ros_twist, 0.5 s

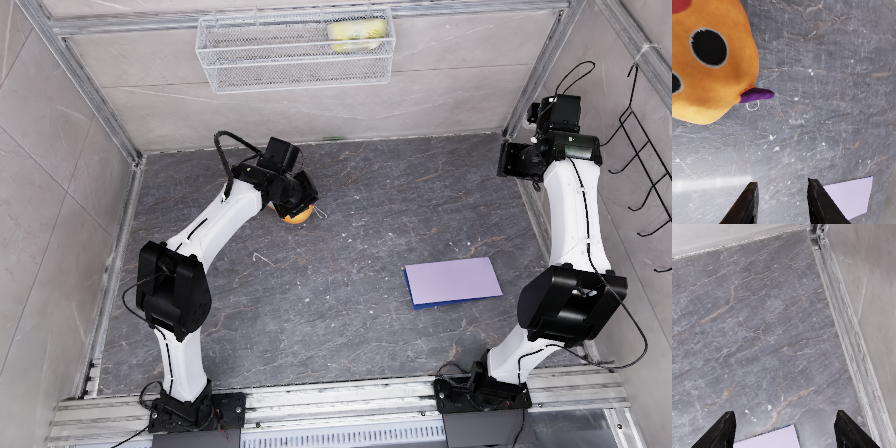R 418 -413 263, 54 -13 -83, -24 -97 0, 62. L 431 42 158, 33 -42 -84, 27 -81 51, 29. Camera -116 1 958, 51 -2 -86, -6 -100 -2

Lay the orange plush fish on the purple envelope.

right_twist: {linear: {x: -0.001, y: -0.002, z: 0.002}, angular: {x: 0.00, y: -0.01, z: 0.00}}
right_gripper: {position: 0.062}
left_twist: {linear: {x: 0.145, y: 0.152, z: -0.037}, angular: {x: 0.32, y: 0.16, z: 0.55}}
left_gripper: {position: 0.030}
